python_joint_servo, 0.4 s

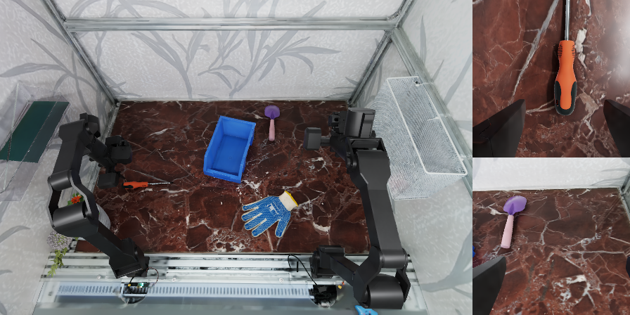R joints -1 69 74 -44 1 1, 350 -312 292, 77 -2 -64, -3 -100 0, 86. L joints 19 101 85 -75 9 103, 307 383 126, 2 -16 -99, -99 -11 0, 56. Camera -82 -36 908, 49 1 -87, 1 -100 -1
right.servo_j([-0.017, 1.206, 1.284, -0.768, 0.012, 0.010])
right.gripper.move(0.086)
left.servo_j([0.327, 1.767, 1.478, -1.313, 0.154, 1.790])
left.gripper.move(0.056)

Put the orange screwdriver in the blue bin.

left.servo_j([0.338, 1.786, 1.489, -1.322, 0.139, 1.840])
